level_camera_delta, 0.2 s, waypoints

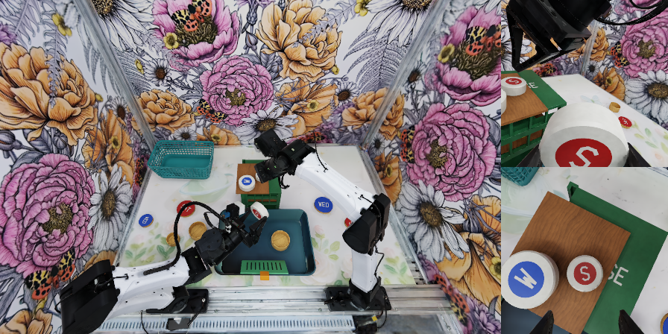R 46 639 505, -22 86 46, 89 -1 45, 51. L 10 656 341, 71 0 71, 68 -25 -69, 63. Camera 886, -1 77 64, 100 2 0

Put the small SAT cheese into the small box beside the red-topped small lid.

R500515510499488501499 L500500500500500500489
